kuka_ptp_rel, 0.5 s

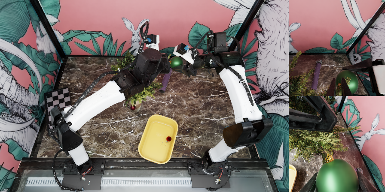R joints 10 92 104 -59 -41 -56, 374 -129 349, 41 74 -54, 91 -29 30, 57. L joints -53 97 103 -20 -25 -30, 360 -66 407, 85 -47 -23, -35 -84 41, 10. Camera -162 28 924, 53 -2 -85, 0 -100 2

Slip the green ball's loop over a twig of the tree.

R: PTP_REL {A1 -0.37, A2 -0.99, A3 -3.13, A4 1.86, A5 -0.26, A6 -0.37}
R: GRIP(51.1)
L: PTP_REL {A1 -0.71, A2 -2.98, A3 -2.17, A4 -0.87, A5 -0.72, A6 -0.21}
L: GRIP(9.9)
